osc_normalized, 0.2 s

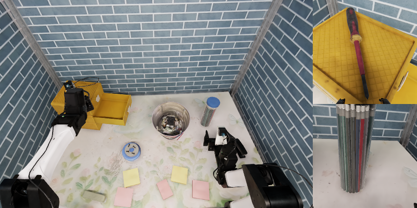R 362 -326 114, 98 -14 -16, -12 -99 11, 93. L 475 340 273, 82 34 -46, 41 -91 4, 36. Camera -57 -2 861, 65 -2 -76, -5 -100 -1

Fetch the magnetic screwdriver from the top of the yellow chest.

[0.000, 0.000, 0.000, 0.000, 0.000, 0.000, -1.00, 0.110, 0.022, 0.042, -0.031, 0.080, 0.073, 0.23]
